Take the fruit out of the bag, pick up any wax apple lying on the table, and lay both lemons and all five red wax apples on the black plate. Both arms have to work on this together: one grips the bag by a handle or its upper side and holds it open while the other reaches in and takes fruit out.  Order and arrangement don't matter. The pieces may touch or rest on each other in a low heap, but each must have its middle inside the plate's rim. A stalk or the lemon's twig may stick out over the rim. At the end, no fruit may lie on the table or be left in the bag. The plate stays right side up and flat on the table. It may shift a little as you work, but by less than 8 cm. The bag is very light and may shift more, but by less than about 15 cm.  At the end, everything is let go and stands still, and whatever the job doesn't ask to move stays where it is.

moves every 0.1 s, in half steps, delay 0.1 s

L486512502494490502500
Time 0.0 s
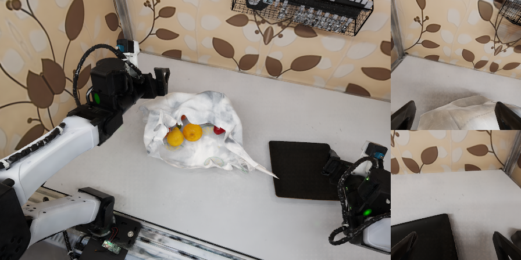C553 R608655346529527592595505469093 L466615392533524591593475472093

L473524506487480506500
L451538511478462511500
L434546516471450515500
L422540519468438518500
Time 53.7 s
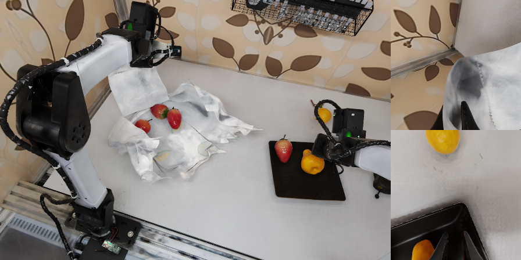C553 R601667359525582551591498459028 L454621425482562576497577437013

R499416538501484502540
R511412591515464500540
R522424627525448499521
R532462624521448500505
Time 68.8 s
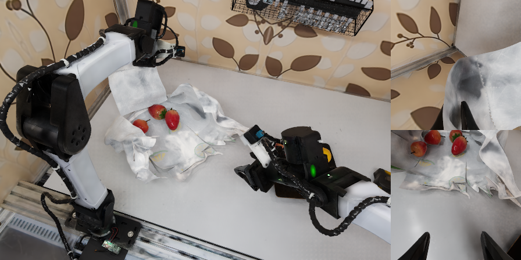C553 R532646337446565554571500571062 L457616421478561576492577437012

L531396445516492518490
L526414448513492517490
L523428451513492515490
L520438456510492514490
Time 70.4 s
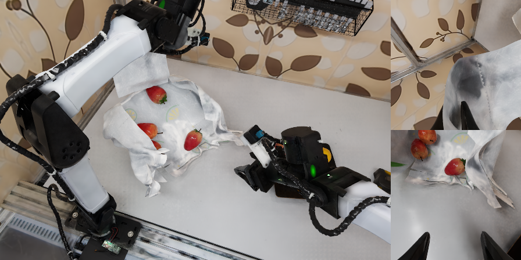C553 R531646337446565554571501571062 L473590406471546584482583448012

L520508544507518481490
L444582590492506480490
L417610598486504481490
L432606579485506479490
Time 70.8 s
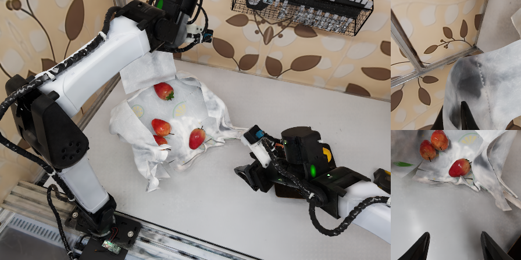C553 R531646337446565554571501571062 L472593411477548585485584448012

L449598566487508479490
L464582553490508482490
L472582544490506486490
L481576533489504493490
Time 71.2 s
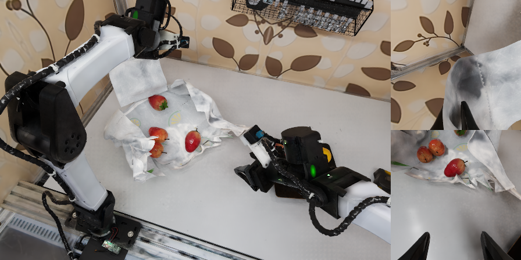C553 R531646337446565553571501571062 L459608420480557580494581441012

L486570523489502497490
L496552516491502499490
L502534512
L503526510
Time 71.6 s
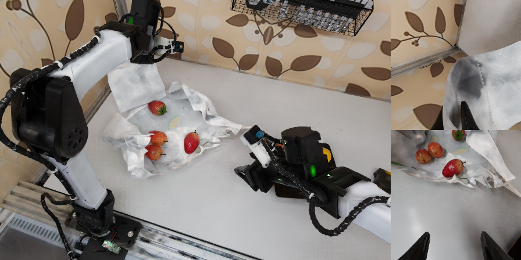C553 R531646337446565553571501571062 L455615422481560577496578438012

L503524510
L503524510
L503524510
L502522508
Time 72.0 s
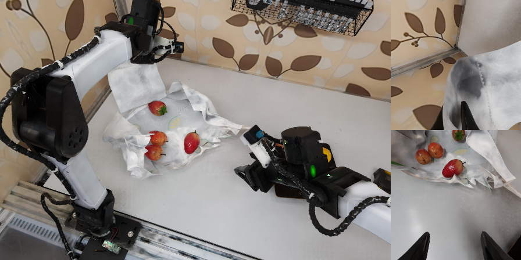C553 R531646337446565553571501571062 L456615422481561577495578438012

L501520504
L502514501
L502508499
hold
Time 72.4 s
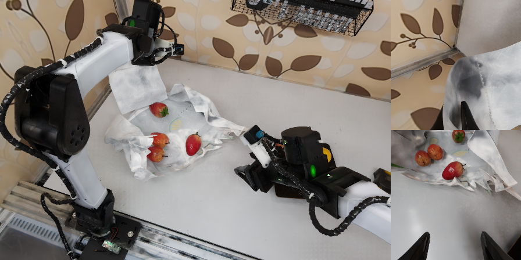C553 R531646337446565553571501571062 L456618423481561577494577437012

hold
hold
hold
hold
hold
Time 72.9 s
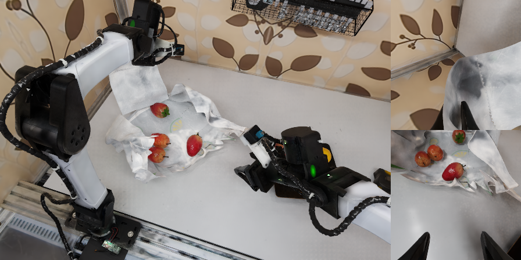C553 R531646337446565553571501571062 L456618423482561577495577437012

hold
hold
hold
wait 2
R497506509496512495530
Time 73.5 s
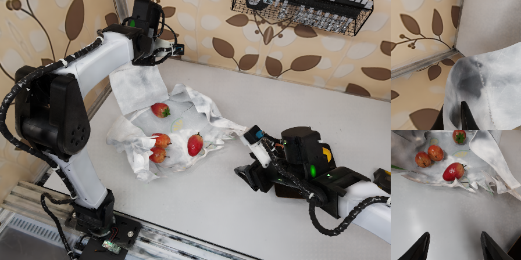C553 R531646337446565553571501571062 L456618423482561577495577437012

R493512517491526492530
R459516525485538486516
R434508537484548482500
R408498553487548483500
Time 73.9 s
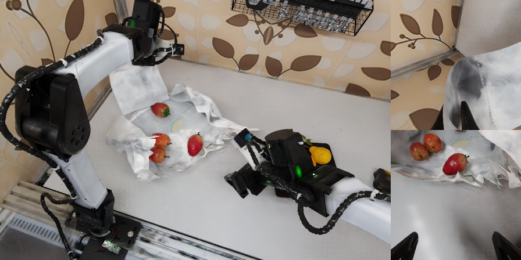C553 R526651336453572551575501566092 L456618423482561577495577437012

R402498563487548483500
R426502579490544486500
R445504588491538492500
R475504583494532495500
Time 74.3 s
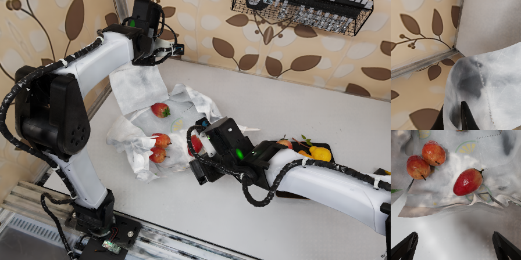C553 R506653345466579550583500556092 L456618423482562577496577437012

R490502578497526497500
R499496565501522498500
R500492556504518499500
R503488539504514499500
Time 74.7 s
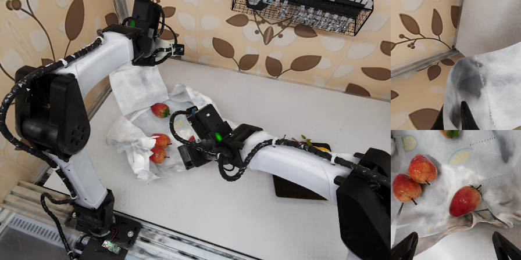C553 R501655354472581551588501548092 L456618423482562576496577437012

R508488527504510499500
R511488522504510499500
R513488521504508499500
R511486522504508499500
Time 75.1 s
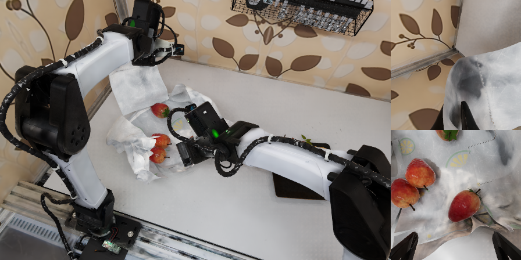C553 R500656356473582551589501546092 L456618423482562576496577437012

R511486522504508499500
R508488519504508499500
R505496509
R503502503
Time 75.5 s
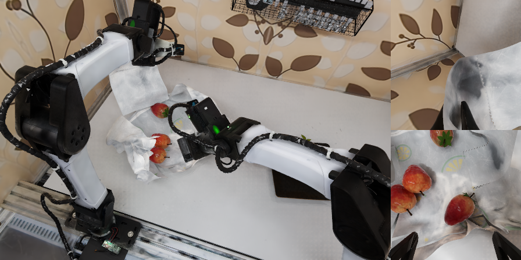C553 R501654358474581553590500544092 L456618423482562576496577437012

hold
hold
hold
hold
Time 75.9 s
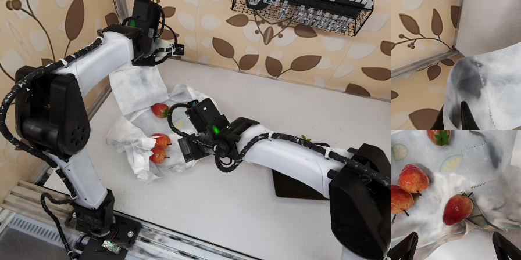C553 R502654358476581553590499543092 L456618423482562576496577437012

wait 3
R496508507501502502496
R493518517503504503500
R490538528501508502500
R486550538501510502500
R488554541501512502500
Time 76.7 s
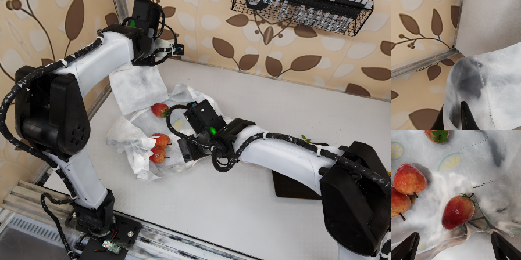C553 R501658360477582553591499541088 L456618423482562576496577437012

R488552541501512502500
R488544537501512504500
R488538535503510503500
R492528528503508503500
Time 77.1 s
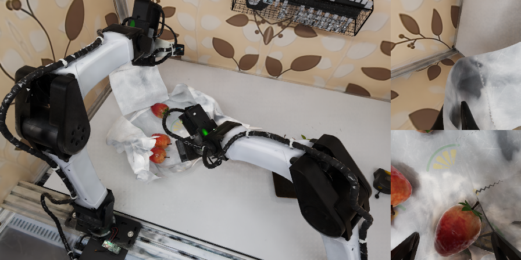C553 R499669365481584552593499536088 L456618423482562576496577437012

R492522523
R495510516
R497504511
R500502506
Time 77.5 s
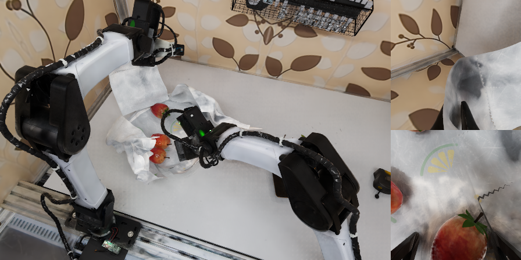C553 R498672367482583552594499534088 L456618423482562576495577436012

R500500506
R500500506
R500502506
R500502506
R501502504
hold
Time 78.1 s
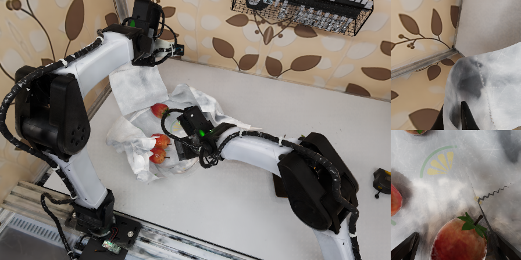C553 R498672368481583553594500533088 L456618423482562576495577436012

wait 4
R501502498
hold
hold
R501502498498500499494
R501502498498500499494
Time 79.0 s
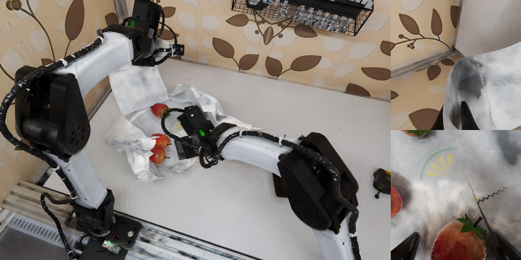C553 R498672369481582554594500533087 L456618423482562576495577436012

R501502498498500499488
R501502498498500499488
R501502498498500499488
R499500498499500498488
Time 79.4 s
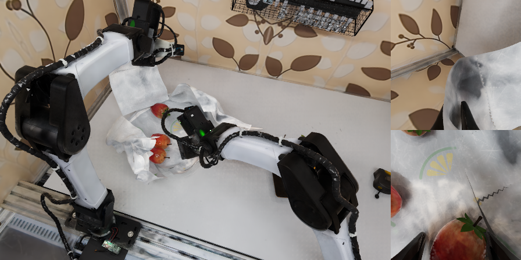C553 R498672368482583553594500533071 L456618423482562576495577436012

R500500500499500498488
R498498501500500500488
R496496501500500500488
R496496501501500502488
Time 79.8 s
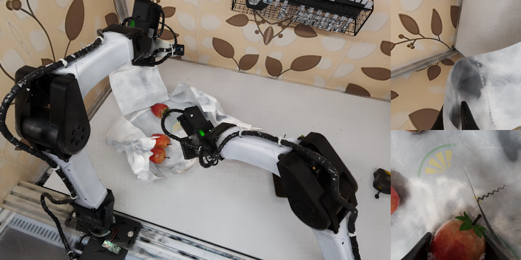C553 R498673368482583553594499533056 L456618423482562576495577436012

R498496501501500502488
R498498501500500500488
R498498501500498500494
R498498501502498499494
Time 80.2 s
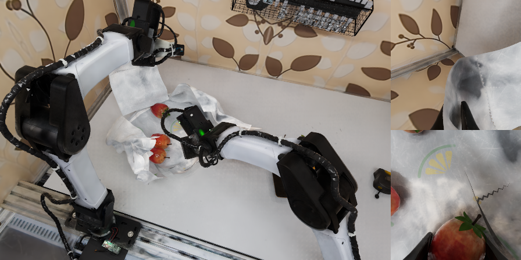C553 R498672368482583553594499533054 L456618423482562576495577436012

R495484497504494501494
R493468496506490500504
R489434485512484505500
R486398475517476507500
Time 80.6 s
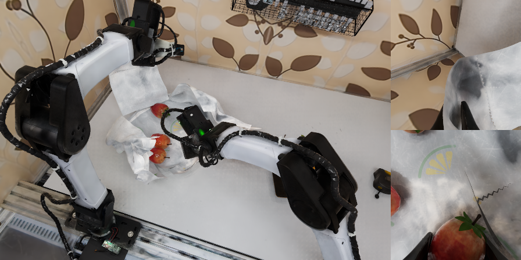C553 R498672368482583553594499534054 L456618423482562576495577436012

R500376452520470511500
R505362434523468514500
R528386406514472510500
R544418390504478505500
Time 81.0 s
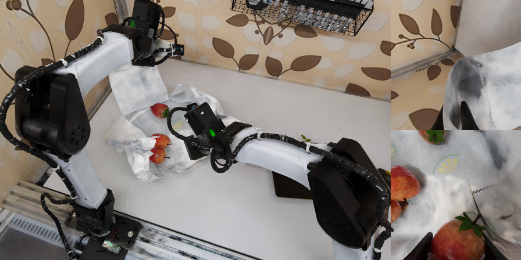C553 R501659361475580555591499542054 L456618423482562576495577436012

R577448397498484501500
R606468409495488497500
R631478435493492498500
R647482461496494499500
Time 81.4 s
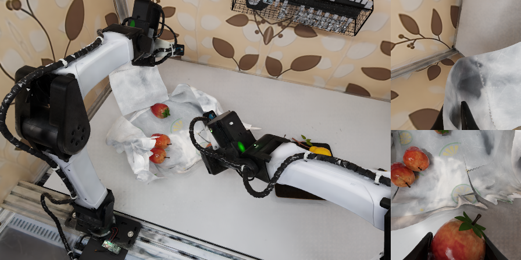C553 R514651346472580553588499547054 L456618423482562576495577436012

R653488474496496501500
R648496472496494499500
R641500470496492499500
R635500469496490499500
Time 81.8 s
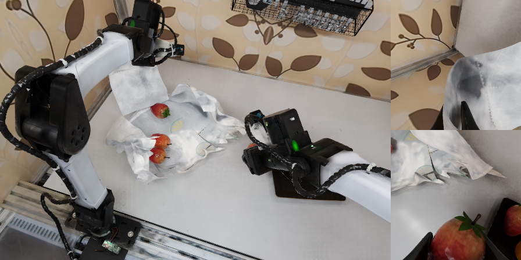C553 R542650345477581553592500540054 L456618423482562576495577436012

R635502469496490501500
R634502472496490501500
R628502474498490501500
R622502475498490501500
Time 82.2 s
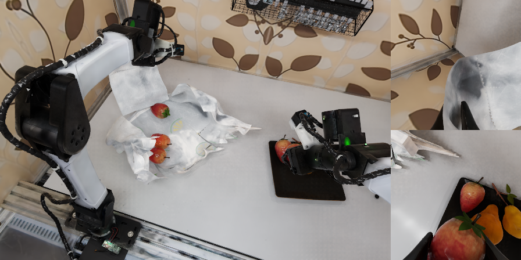C553 R570650344482583553594500533054 L456618423482562576495577436012

R607498482502490499500
R598494493506492500500
R574508509510492499500
R557522516514494498500
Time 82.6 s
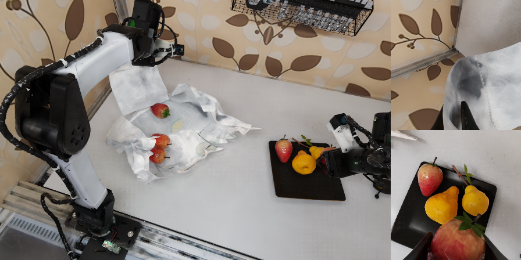C553 R593651342486584553596499527054 L456618423482562576495577436012

R528542517512492498500
R508560512513490500500
R493568504507490502500
R489566499505492503500
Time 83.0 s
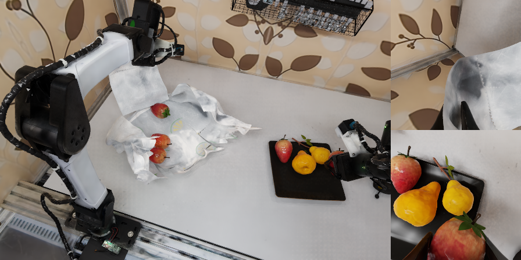C553 R599659343488584553597498525054 L456618423482562576495577436012

R486548496506492505500
R485536492504492505500
R486520494504492505500
R487508498503492503500
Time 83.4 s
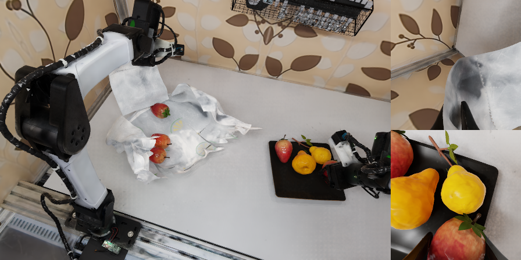C553 R599668342487585552597499526054 L456618423482562576495577436012

R487502498505492503500
R486502496505492503500
R486502496504494505500
R486502494504494505500
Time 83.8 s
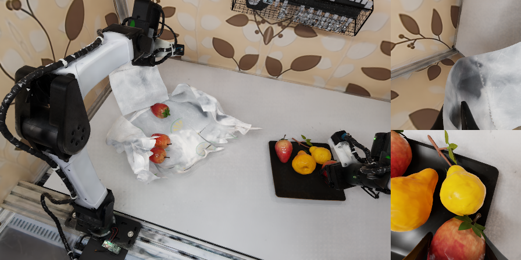C553 R599669342487584552597499526054 L456618423482562576495577436012

R488500495503494503500
R491498499
R496494501
R499494502
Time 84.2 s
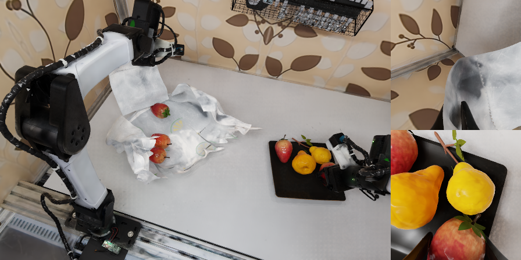C553 R597670341484584552596501528054 L456618423482562576495577436012

R500494500
R500494500
R502494499
hold
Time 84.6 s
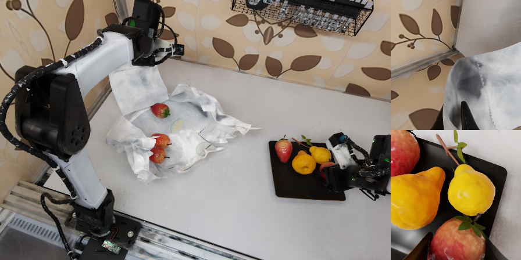C553 R597669341484583553596500529054 L456618423482562576495577437012

hold
hold
hold
R498500494496500501514
R497500489492500502512
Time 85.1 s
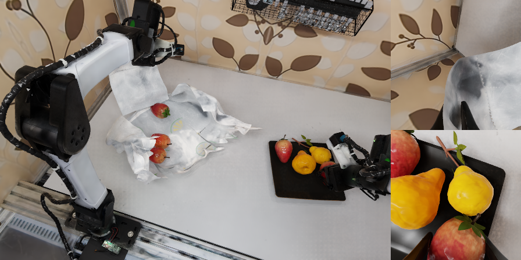C553 R597669342484583553596500529056 L456618423482562576495577437012

R492488480489500505507
R489476472485500507500
R495436476489502505500
R499404482493502504500
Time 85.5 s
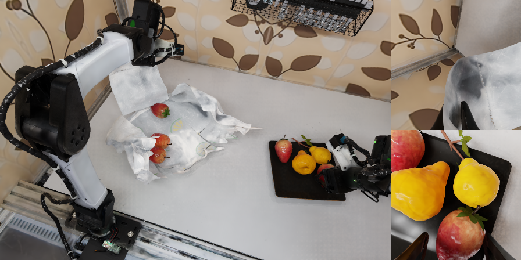C553 R596667338482585549596503529066 L456618423482562576495577437012

R479390500502500501500
R455396510508498500500
R405436518509492503500
R372466524510490505500
